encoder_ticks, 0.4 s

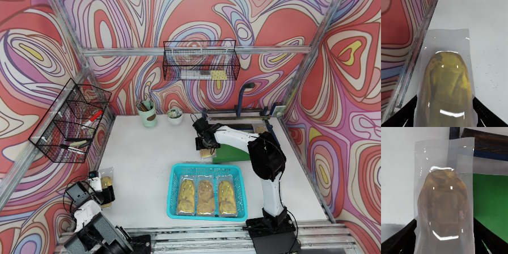R joints 32 115 86 -40 15 29, 415 -104 72, 43 -5 -90, -3 -100 4, 77. L joints 40 64 21 -13 20 27, 234 420 47, 62 7 -78, 13 -99 2, 73. Camera -142 52 880, 65 -8 -75, -13 -99 -1
2410,3362,3024,1595,2216,2382,77,2500,2776,2287,1901,2281,2353,73

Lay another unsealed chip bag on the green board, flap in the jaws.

2326,3240,2909,1657,2184,2305,36,2418,2742,2270,1939,2223,2264,31
